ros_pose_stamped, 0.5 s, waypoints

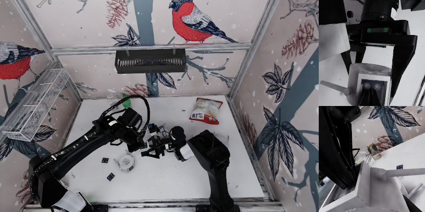R 259 34 143, -25 97 1, 83 22 -52, 78. L 258 43 194, 13 -39 -91, -93 -37 3, 5. Camera -97 -62 895, 65 2 -76, 0 -100 -3
right_pose: {position: {x: 0.2594, y: 0.0340, z: 0.1430}, orientation: {x: -0.566, y: -0.420, z: -0.267, w: 0.658}}
right_gripper: {position: 0.0778}
left_pose: {position: {x: 0.2580, y: 0.0431, z: 0.1939}, orientation: {x: 0.811, y: -0.547, z: 0.163, w: 0.128}}
left_gripper: {position: 0.0049}

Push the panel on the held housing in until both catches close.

right_pose: {position: {x: 0.2586, y: 0.0340, z: 0.1471}, orientation: {x: -0.575, y: -0.409, z: -0.254, w: 0.662}}
right_gripper: {position: 0.0658}
left_pose: {position: {x: 0.2487, y: 0.0522, z: 0.1778}, orientation: {x: 0.815, y: -0.551, z: 0.130, w: 0.123}}
left_gripper: {position: 0.0060}
